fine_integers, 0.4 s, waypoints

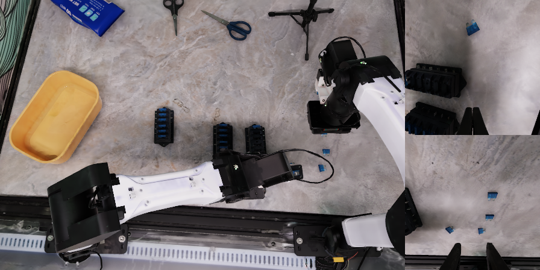R 253 -264 103, -5 -2 -100, 2 -100 2, 28. L 158 -105 56, 29 -27 -92, -96 -10 -27, 0. Camera -2 -5 845, 31 3 -95, 1 -100 -3
25314,-26358,10290,31162,263,-716,2794,15831,-10466,5579,22434,-21015,6406,0

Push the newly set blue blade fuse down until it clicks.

25730,-26525,10715,31062,244,-295,2704,17399,-11473,4528,22887,-20631,7538,0
